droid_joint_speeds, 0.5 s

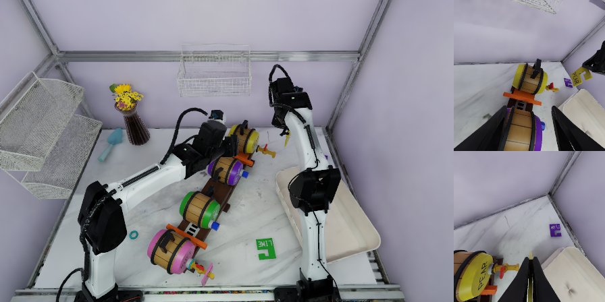R joints 8 131 145 -75 24 26, 532 -303 238, 49 -35 -79, -45 -88 11, 4. L joints -43 115 103 -20 -14 -27, 453 -66 241, 77 -39 -51, -28 -92 28, 67. Camera -126 -55 884, 64 -1 -77, -2 -100 0

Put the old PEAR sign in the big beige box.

[-0.04, -0.27, -0.36, 0.11, 0.04, -0.30, 1.00, 0.00, -0.19, 0.11, -0.58, 0.13, -0.48, 0.29]
